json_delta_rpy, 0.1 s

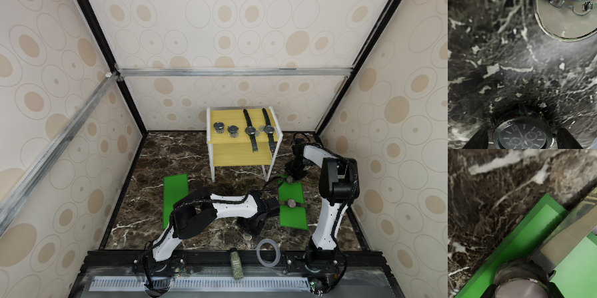R 382 -311 30, -2 0 -100, -85 -52 2, 39. L 122 -60 18, -9 2 -100, -56 -83 3, 56. Camera -119 53 876, 64 0 -77, 0 -100 1

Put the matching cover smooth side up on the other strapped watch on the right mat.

{"right": {"grip": 0.37}, "left": {"grip": 0.59}}
